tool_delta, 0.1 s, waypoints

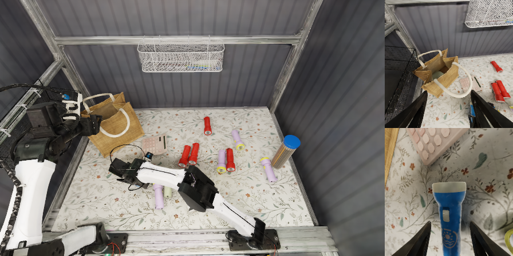R -259 839 390, -15 89 42, 90 30 -32, 63. L -391 509 473, 6 46 88, 100 3 -8, 75. Camera 872, -1 77 64, 100 1 0

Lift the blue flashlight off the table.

R496501506499499499501 L497510497491503501501
